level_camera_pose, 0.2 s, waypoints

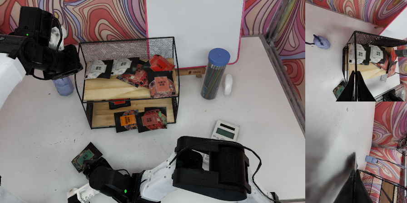R -201 759 295, -70 41 59, -33 -91 25, 2. L -215 548 501, 29 80 53, 93 -37 6, 4. Camera 790, 0 82 57, 100 1 0
R450690324430541559467409525002 L446637375529580553593463506004

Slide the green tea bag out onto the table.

R449688323430539559469408524000 L446638375528581551593463506000
